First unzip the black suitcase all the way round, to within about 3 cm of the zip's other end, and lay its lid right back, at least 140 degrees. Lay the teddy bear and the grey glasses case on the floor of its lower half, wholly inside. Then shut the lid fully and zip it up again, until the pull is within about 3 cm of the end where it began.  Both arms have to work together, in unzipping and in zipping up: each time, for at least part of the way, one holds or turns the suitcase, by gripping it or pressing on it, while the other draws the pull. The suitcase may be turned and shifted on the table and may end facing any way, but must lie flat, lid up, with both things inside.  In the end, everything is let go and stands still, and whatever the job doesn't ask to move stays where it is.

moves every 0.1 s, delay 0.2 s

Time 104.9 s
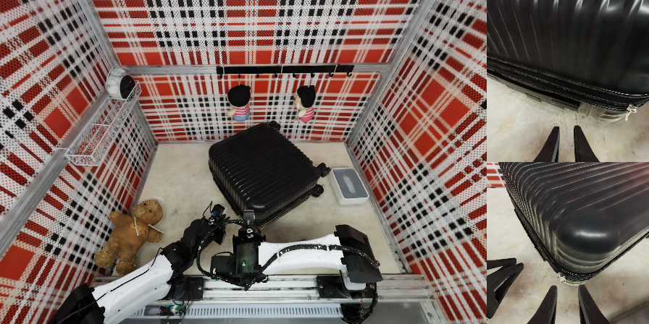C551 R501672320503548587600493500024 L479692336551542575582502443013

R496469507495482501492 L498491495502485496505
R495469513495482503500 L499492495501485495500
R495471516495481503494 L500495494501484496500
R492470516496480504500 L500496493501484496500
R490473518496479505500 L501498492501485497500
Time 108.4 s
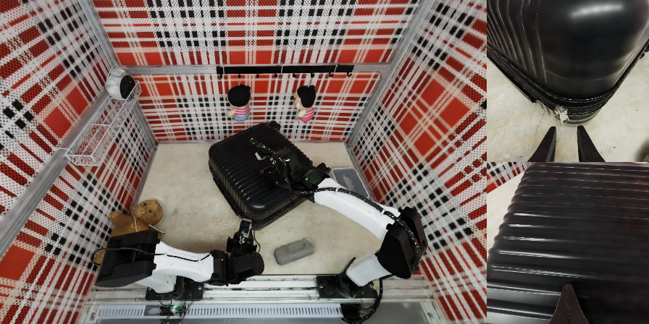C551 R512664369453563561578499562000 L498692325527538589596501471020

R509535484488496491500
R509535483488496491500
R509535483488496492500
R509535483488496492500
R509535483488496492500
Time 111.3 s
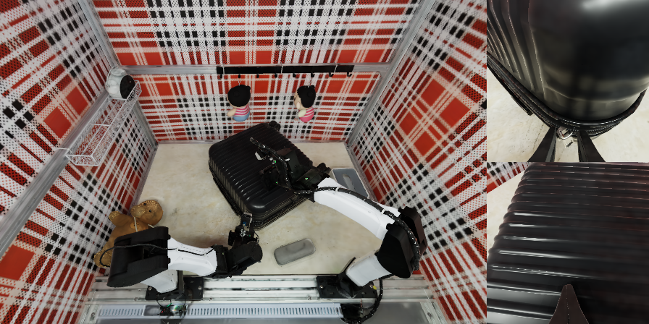C551 R512664369453564561578499562000 L499695332526537589596501472020

R509535483489496491500
R509535483489496492500
R509535483488496492500
R509535483488496492500
R509535483489496491500
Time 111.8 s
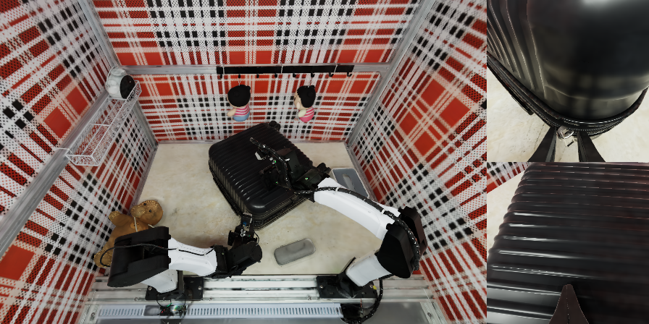C551 R512664369453564561578499562000 L498695331526538589596502472020

R509535483489496491500 L503497499500501499500
R509535484489496491500 L505496497499502499500
R509535483489496492500 L505496496
R509535483488496492500 L505496497
R509535483489496491500 L505494498499501497500
R509535483489496491500 L506493499500502497500
R509535483489496491500 L506493499500502497500
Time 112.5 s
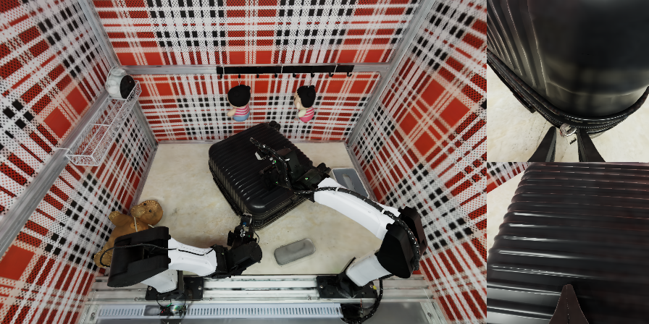C551 R512664369453564561578499562000 L498696331525539589596503472020

R509535483488496492500 L506494499500502497500
R509535483488496492500 L506495499
R509535483489496492500 L506496499
R509535483489496491500 L506497499
R509535483489496491500 L504497499
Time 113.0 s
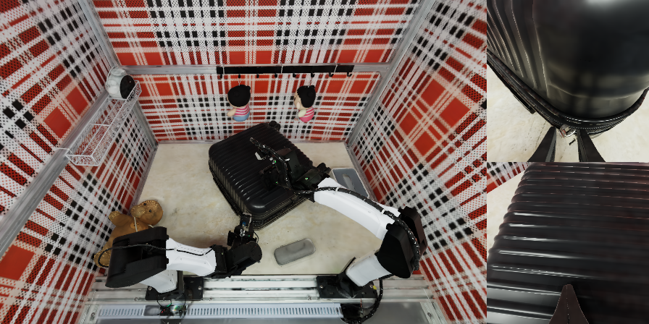C551 R512664369453564561578499562000 L498695331526538589596502471020

R509535483489496491500 L503498500
R509535483489496492500
R509535483488496492500
R508535483488496492500
R509535483489496491500
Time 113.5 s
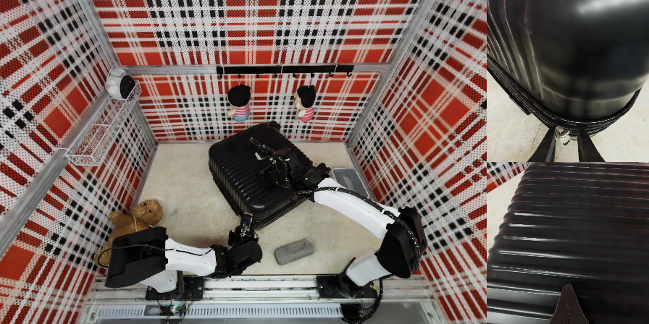C551 R512664369453564561578499562000 L499694331527538588595500470020

R509535483489496491500
R509535483489496491500 L499501500500499501479
R509535483489496492500 L499501500500499501479
R509535483488496492500 L499501500500499501492
R509536483488496492500 L499501500500499501492
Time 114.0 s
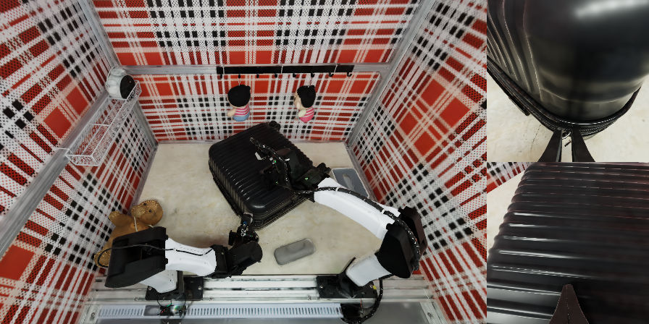C551 R512664369453564561578499562000 L500694331528538588595500470008

R509535483489496491500 L499501500500499501492
R509535483489496491500
R509535484489496491500
R509535483489496492500
R509535483489496492500
R509536483488496491500
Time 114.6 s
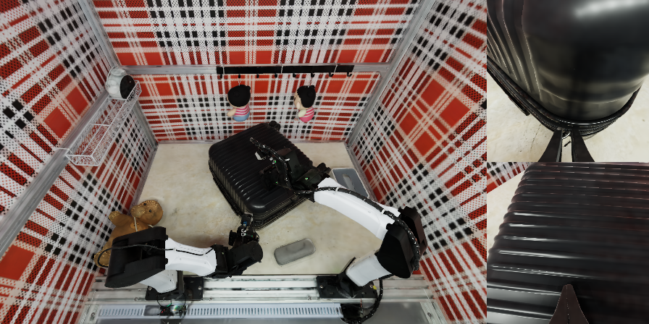C551 R512664369453564561578499562000 L500694331527538588596500470008

R509535483489496491500
R509535483489496491500
R509535483489496491500
R509535483489496492500
R509535483488496492500
R509536483488496492500
R509535483489496491500
R509535483489496491500
R509535484489496491500
R509535483489496492500
R509535483489496492500
R509535483489496492500 L500500500
R509535483489496491500 L501499500500500499492
R509535483489496491500 L501499500500500499514
R509535483489496491500 L501499501500500499508
R509536483488496492500 L501499500500500499506
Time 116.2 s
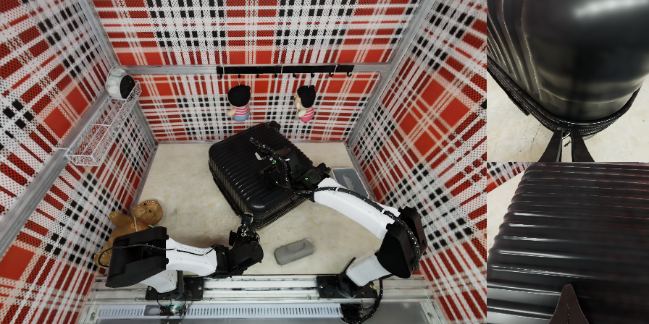C551 R512664369453564561578499562000 L500694331527538589596500471009

R509535483488496492500 L502499500
R509535483489496492500 L503499500
R509535483489496491500 L503499499
R509535483489496491500 L503499499
R509535483489496491500 L503499499
R509535483489496492500 L503499500
R509535483488496492500 L503499499
R509536483488496492500 L503499499
R509535483489496491500 L502499500
R509535483489496491500 L502499500
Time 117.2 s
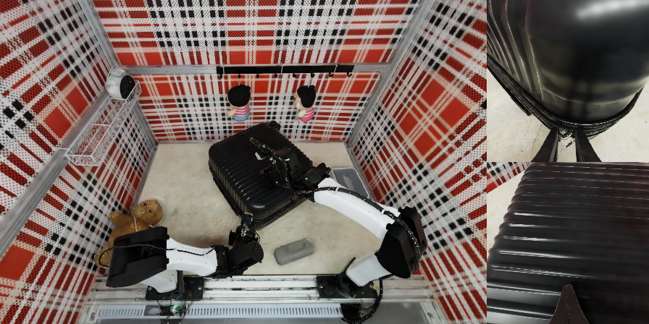C551 R512664369453564561578499562000 L499694331526538589596501472016

R509535483489496491500
R509536483489496492500
R509535483488496492500
R509535483489496492500
R509535483489496491500
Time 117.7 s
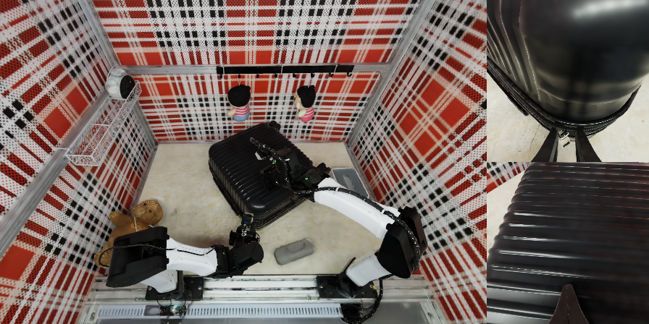C551 R512664369453564561578499562000 L500694331527538588596500471016

R509535483489496491500 L499499498
R509536483489496491500 L497499496
R509535483489496492500 L497499496
R509535483488496492500 L497500497
R509535483488496492500 L495501498
R509535483489496491500 L495501499
R509535483489496491500 L495501499
R509535483489496491500 L495501499
R509535483489496492500 L495502499
R509535483489496492500 L496502499
R508535483489496492500 L496503500
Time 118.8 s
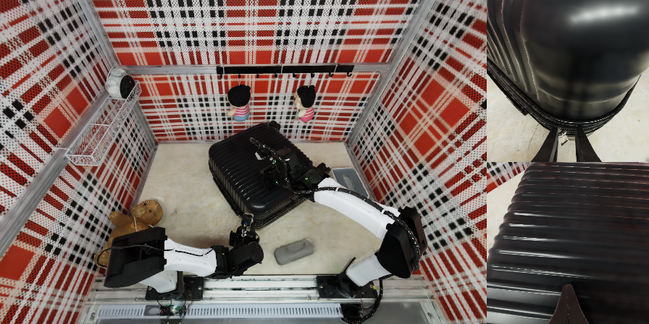C551 R512664369453564561578499562000 L500693330528538588595499470016

R509536483489496491500 L496502500
R509535483489496491500 L497502500
R509535483489496491500 L497502500
R509535483489496492500 L498502500
R509535483489496492500
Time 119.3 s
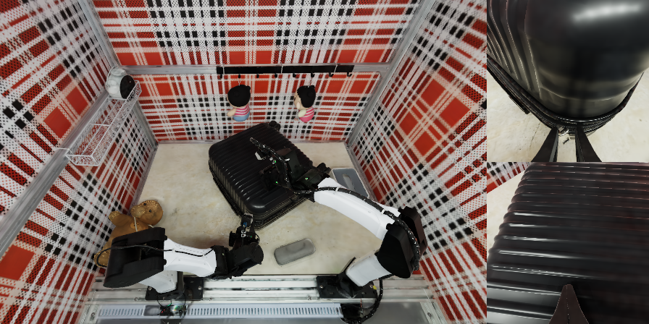C551 R512664369453564561578499562000 L500694330527538589596499471016

R509536483488496492500
R509535483489496491500
R509535483489496491500
R509535483489496491500 L501500500500500501484
R509535483489496492500 L501500500500500501484
R509535483489496492500 L501500500500500501492
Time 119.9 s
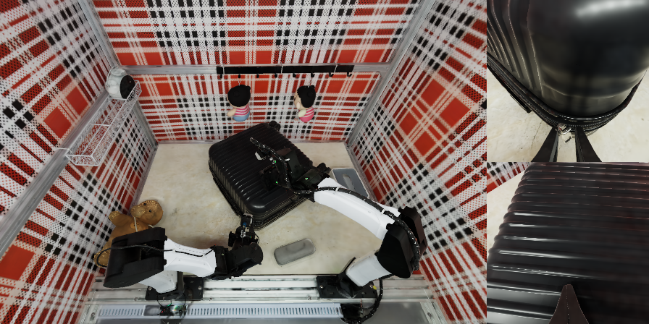C551 R512664369453564561578499562000 L499694330527538589596500471008

R508535483488496492500 L501500500500500501492
R509535483489496491500 L501500500500500501492
R509535483489496491500
R509535484489496491500
R509535483489496492500
R509535483488496492500
R509535483489496492500
R509535483489496491500
R509535483489496491500
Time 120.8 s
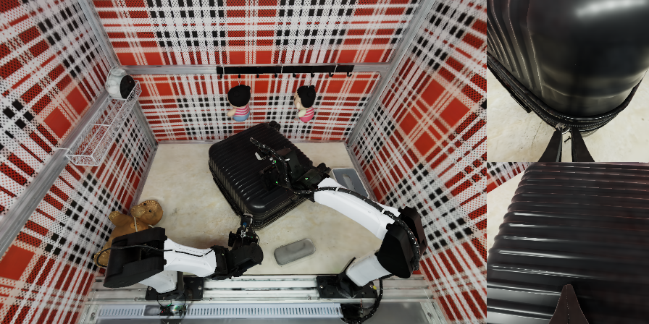C551 R512664369453564561578499562000 L499694330527538589596500471008

R509535483489496491500
R511534484483498487500
R512533485477501482500
R513533484472500479500
R513534483471500478500
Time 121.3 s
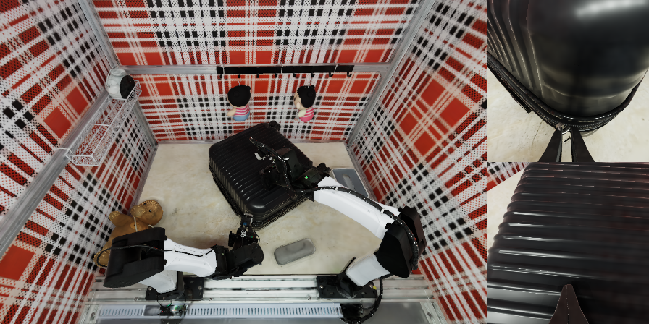C551 R512664369455569557578499562000 L499694330526538589596500471008

R515536482471500477500
R515536481471500477500
R515538481470499477500
R515539481470499477500
R515538481475499481500
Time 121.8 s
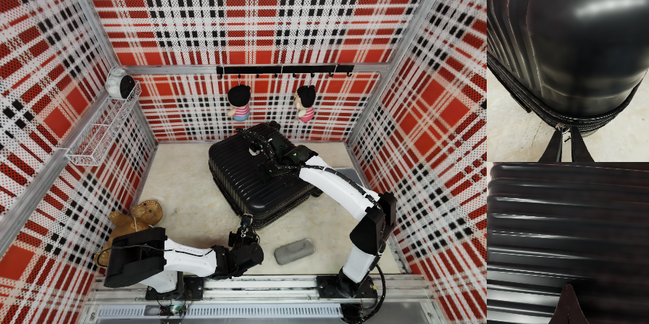C551 R512664369471587539579499562000 L499694330526538589596500471008

R515538481480499485500
R514538482484499489500
R514537482485499490500
R514537482485499490500
R514537482485499490500
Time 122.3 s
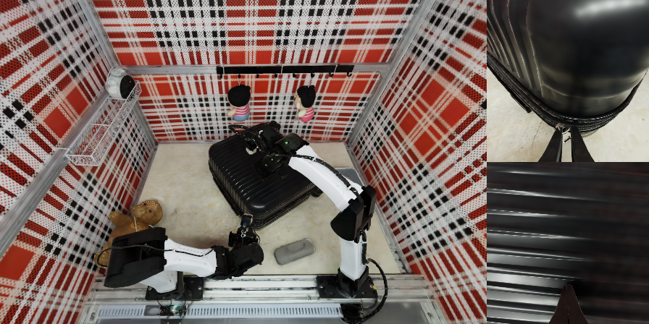C551 R512665370477592531579499562000 L499694330526538589596500471008

R514537482485499490500
R514538482485499490500
R514537482485499490500 L499497502502502499493
R514538482485499489500 L498494504503502499493
R514537482485499490500 L499493505505507498493
R514537482485499490500 L501492505506511497493
R514537482485499490500 L501493504506515497493
R514537482485499490500 L503493503505518498493
R514537482485499490500 L502494501503521499493
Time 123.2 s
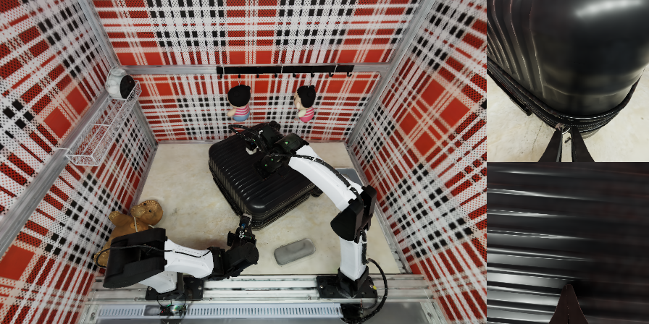C551 R512665370477592531579499562000 L498694331533534588594501465008

R514537482485499490500 L502496500502523499493
R514538482485499489500 L502498497501524500493
R514538482485499489500 L505500495500525501493
R514537482485499490500 L506503495499525502493
R514537482485499490500 L505506496498525503493
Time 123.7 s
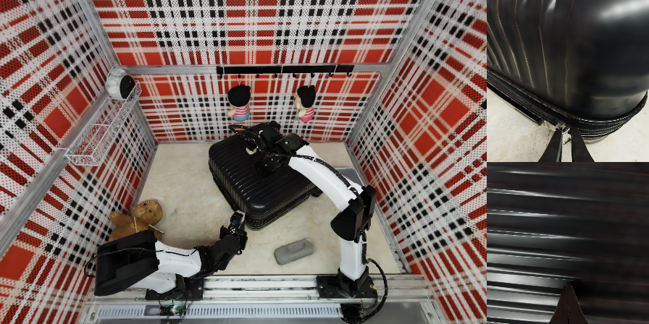C551 R512665370477592531579499562000 L493694335545532584588501453008

R514538482485499489500 L507506496497525503493
R514537482485499490500 L509505494496525503493
R514537482485499490500 L510503492497525502493
R514537482485499490500 L510501490498526501493
R514538482485499489500 L508498491500524501492
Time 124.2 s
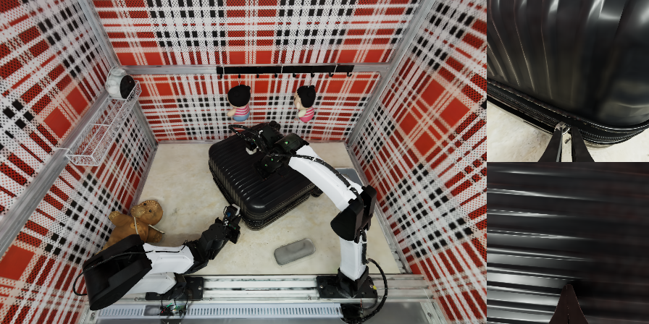C551 R512665370477592531579499562000 L490694340554534577582501443008

R514538482485499489500 L506496493501523500493
R514537482485499490500 L503495500503517499493
R514537482485499490500 L500493508505513498492
R514537482485499490500 L497492515507509496492
R514537482485499490500 L495489518508507495492
